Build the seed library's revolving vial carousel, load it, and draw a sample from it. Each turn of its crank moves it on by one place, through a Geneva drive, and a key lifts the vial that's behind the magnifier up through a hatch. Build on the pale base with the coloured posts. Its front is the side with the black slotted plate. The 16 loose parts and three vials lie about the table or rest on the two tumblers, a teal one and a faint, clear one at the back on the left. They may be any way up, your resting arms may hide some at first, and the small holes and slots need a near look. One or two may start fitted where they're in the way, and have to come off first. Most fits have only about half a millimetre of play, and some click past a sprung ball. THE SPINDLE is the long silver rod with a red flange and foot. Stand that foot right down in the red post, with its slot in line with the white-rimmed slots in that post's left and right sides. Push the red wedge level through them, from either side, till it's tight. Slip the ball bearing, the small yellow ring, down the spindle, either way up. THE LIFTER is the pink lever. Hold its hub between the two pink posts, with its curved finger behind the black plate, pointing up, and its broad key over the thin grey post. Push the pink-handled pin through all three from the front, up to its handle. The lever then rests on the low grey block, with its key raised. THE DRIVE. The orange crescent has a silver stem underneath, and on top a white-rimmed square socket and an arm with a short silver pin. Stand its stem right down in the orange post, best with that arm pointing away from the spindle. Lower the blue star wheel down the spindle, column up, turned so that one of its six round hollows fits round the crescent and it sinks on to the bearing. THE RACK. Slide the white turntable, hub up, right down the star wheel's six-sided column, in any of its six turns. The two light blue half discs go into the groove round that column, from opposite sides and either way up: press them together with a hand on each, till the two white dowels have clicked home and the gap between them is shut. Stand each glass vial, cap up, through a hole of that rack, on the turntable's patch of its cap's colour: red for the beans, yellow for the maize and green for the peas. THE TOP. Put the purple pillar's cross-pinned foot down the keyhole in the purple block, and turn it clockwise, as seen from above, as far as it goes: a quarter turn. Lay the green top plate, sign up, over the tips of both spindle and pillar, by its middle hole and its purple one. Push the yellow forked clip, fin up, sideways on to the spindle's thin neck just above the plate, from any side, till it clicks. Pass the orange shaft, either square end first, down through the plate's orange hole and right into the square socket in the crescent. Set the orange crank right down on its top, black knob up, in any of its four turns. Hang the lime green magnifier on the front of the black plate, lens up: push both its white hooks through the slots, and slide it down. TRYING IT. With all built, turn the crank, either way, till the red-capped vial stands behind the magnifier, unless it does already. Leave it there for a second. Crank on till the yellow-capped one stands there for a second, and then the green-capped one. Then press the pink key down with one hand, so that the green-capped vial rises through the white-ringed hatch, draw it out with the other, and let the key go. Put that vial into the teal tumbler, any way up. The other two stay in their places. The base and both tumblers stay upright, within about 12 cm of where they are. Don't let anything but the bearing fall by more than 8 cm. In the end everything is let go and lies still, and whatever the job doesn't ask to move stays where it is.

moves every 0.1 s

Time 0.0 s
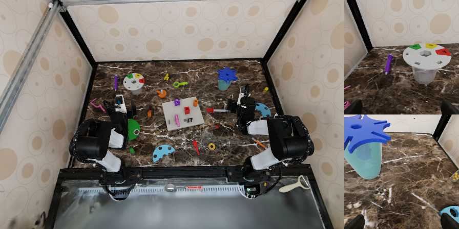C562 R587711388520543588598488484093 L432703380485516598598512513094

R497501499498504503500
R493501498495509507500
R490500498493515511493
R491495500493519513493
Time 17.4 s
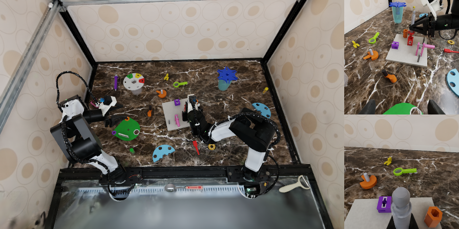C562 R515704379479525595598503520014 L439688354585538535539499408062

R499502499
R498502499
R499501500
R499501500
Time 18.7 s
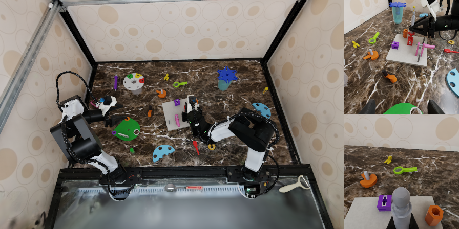C562 R514705379479526594598503521014 L439688354585538535539499408062

R499504501
R499503501
R499503501
R499503501
R499503501
R499502500
hold
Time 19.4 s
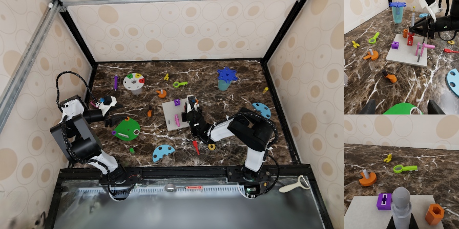C562 R514706379480527594598502521014 L439688354585538535539499408062

hold
hold
R500502500
R500505499500500499490
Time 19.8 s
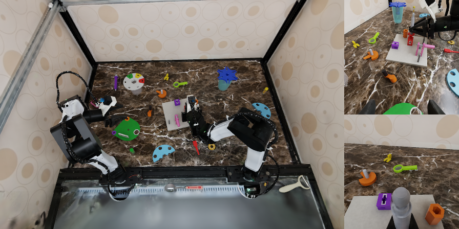C562 R514707379480527594598502520014 L439688354585538535539499408062

R500505499
R500506499
R500506500
R500507500
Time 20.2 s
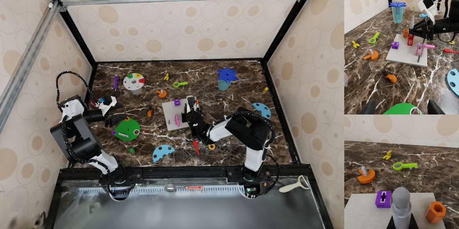C562 R514709379480528594598501520014 L439688354585538535539499408062

R500507499
R500507500
R500500500500500500490
R500500500
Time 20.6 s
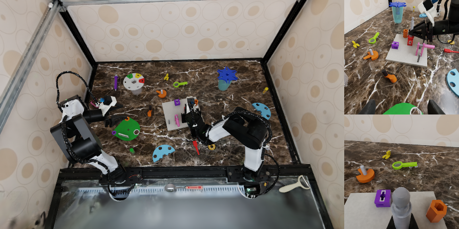C562 R514710379481528594598501520014 L439688354585538535539499408062

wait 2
R501502499501499501490
R503504498502498502490
R503504498502498502490
R502507498
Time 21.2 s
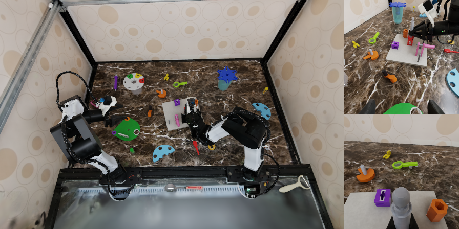C562 R514711379480527594598502520014 L439688354585538535539499408062

R501507498
R501508498
R501509498
R500500500500500500490
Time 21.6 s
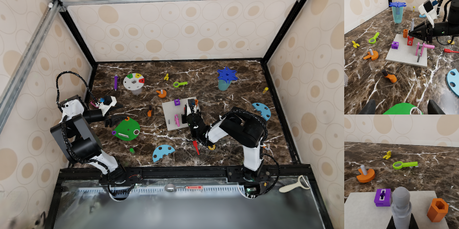C562 R514711379480525595598503520014 L439688354585538535539499408062

hold
hold
hold
R501501500500500500514
R501501500500500500513
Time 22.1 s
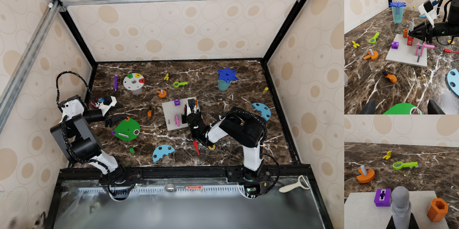C562 R514712379480526595598502520020 L439688354585538535539499408062

R501501500500500500511
hold
R499497501
R499497501
R499497500
R499497500
R499497500
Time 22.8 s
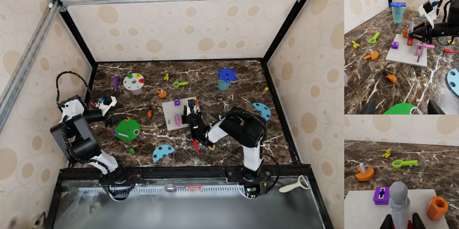C562 R514712379480526594598502520026 L439688354585538535539499408062

R500497501
R500498501
hold
hold
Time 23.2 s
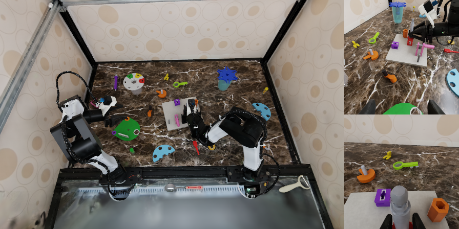C562 R514711379480525595598503520026 L439688354585538535539499408062

hold
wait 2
R502496493500499500500
R503491487500498501500
R506487474500499500500
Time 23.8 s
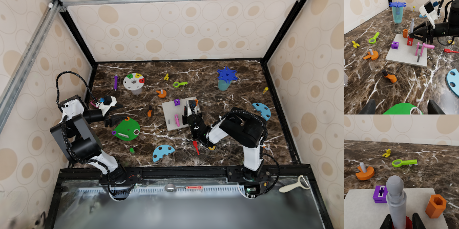C562 R515712377479526594598502521026 L439688354585538535539499408062

R506480464500501500500
R505482471
R511493471493503498500
R517504468485503495500
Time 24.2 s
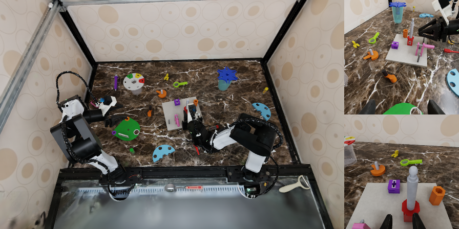C562 R514707367475527593597504524026 L439688354585538535539499408062

R521510460478502493505
R520513455475500492505
R523522454472500489506
R523526453471499487500
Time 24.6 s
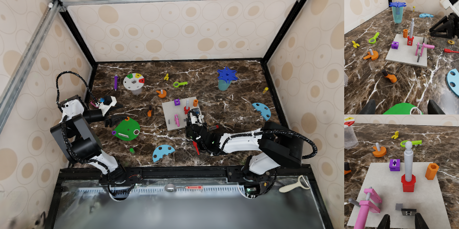C562 R517707354475547585597506525032 L439688354585538535539499408062

R521522452471499488500
R521518451471499489500
R522517450471499489506
R523516449471499489506
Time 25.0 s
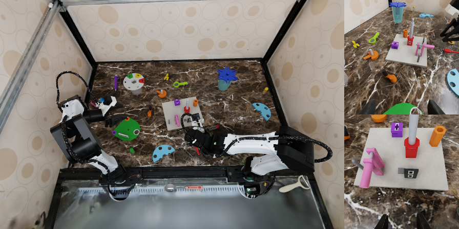C562 R520712341476569569596506528037 L439688354585538535539499408062

R524514450472499490505
R523511454475499490500
R521507462480500492500
R518505468483500493500
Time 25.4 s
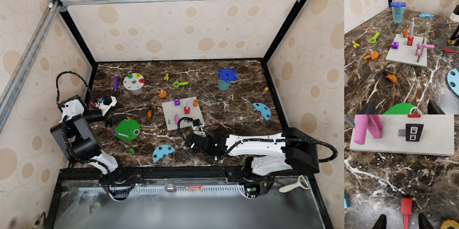C562 R523716329479584551595506529040 L439688354585538535539499408062

R517503473485500494500
R514500476487500495500
R512498480490500495500
R511497482491500496500
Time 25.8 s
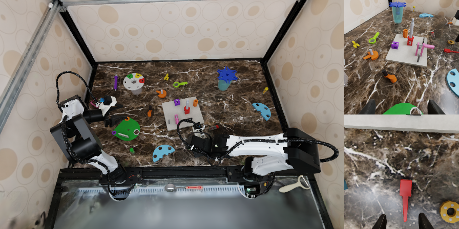C562 R525717322482590540595507529040 L439688354585538535539499408062

R510496488494500496500
R510496489495500496500
R510495489495500497500
R510495488494500497500
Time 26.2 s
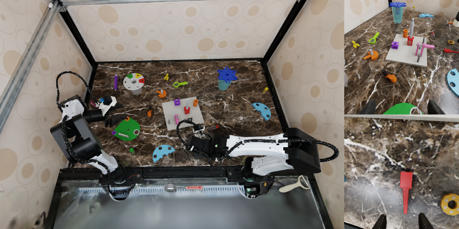C562 R526718320482592536595507529040 L439688354585538535539499408062

R510495488494500497500
R509495490496500497500
R508495493497500497500
R508494495498500497500
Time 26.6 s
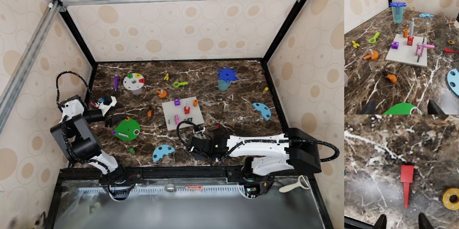C562 R526718318483593532595507530040 L439688354585538535539499408062

R508494497499500497500
R508494497
R508494497
R507494498
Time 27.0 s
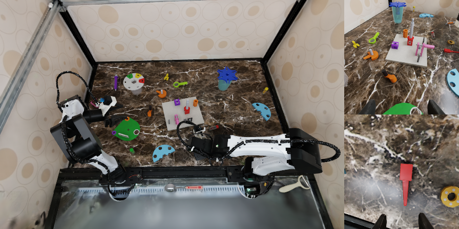C562 R527718317483593532595507530040 L439688354585538535539499408062

R506497498
R505500499
R503501499
hold
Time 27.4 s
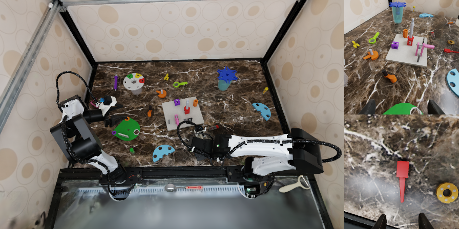C562 R528717317485594531595505530040 L439688354585538535539499408062

hold
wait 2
R497511505501500498500
R495521508502500496500
R495522509502500496500
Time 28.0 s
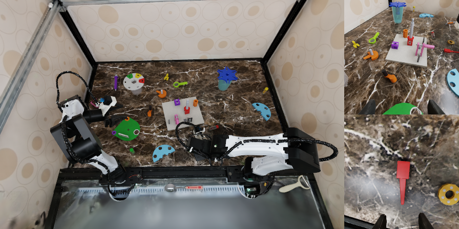C562 R528720317488594531596503530040 L439688354585538535539499408062

R496523510502500498500
R497520510
R500522510
R503521508502499497500
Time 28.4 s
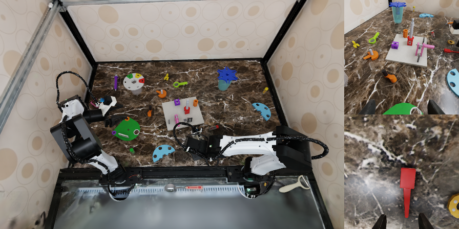C562 R525724319487594532596503529040 L439688354585538535539499408062

R503518507502499497500
R503516506
R505517506
R506515505
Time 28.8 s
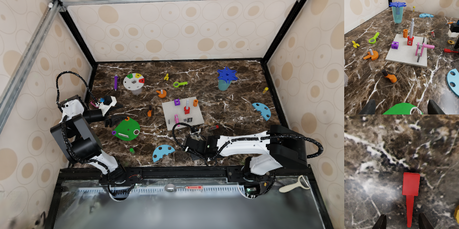C562 R524727320487594532596503529040 L439688354585538535539499408062

R507515505
R506515505
R508515505
R508513504501500497500
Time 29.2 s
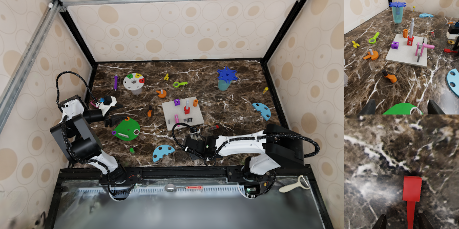C562 R524729321487594532596503529040 L439688354585538535539499408062

R508510503
R508509502
R509509502501499497500
R509510502501500497500
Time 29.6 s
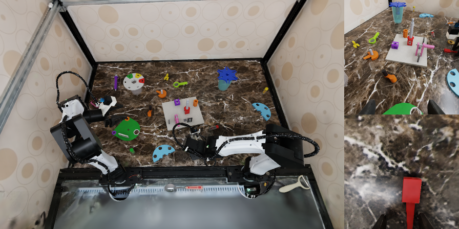C562 R525730321487594533596503529040 L439688354585538535539499408062

R508508502500500497500
R504504502
R503503501
R503503499
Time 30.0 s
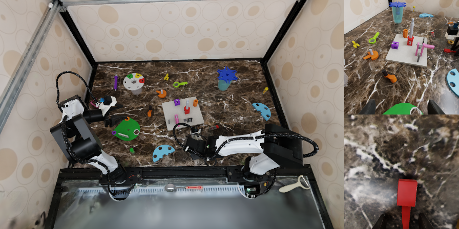C562 R525730322488593533596502530040 L439688354585538535539499408062

R503503499
R503503499
R503502499
R503501499
R503501499500500499466
R503501499500500499466
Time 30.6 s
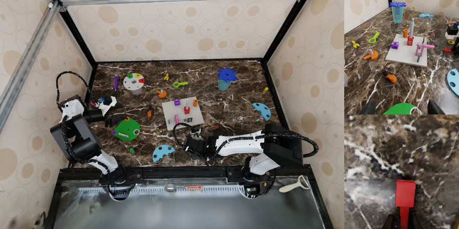C562 R525730322488593534596501530016 L439688354585538535539499408062

R501501498499500499484
R502501497
R502501497
R502501497
R502501497
R502501498
R502501498
R502501498
R502501498
R501501499
R501501499
R501501498
R501488499 L513501499496505502493
